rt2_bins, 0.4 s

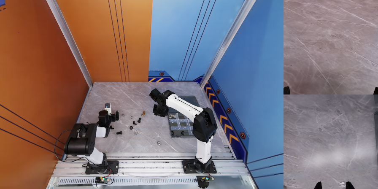R 318 -72 114, 11 2 -99, -23 -97 -4, 31. L 377 305 70, 90 1 -44, -1 -100 -5, 95. Camera -123 56 875, 65 0 -76, 0 -100 0

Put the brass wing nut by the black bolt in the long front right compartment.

0 146 161 127 129 123 116 171 128 128 128 128 128 128 2
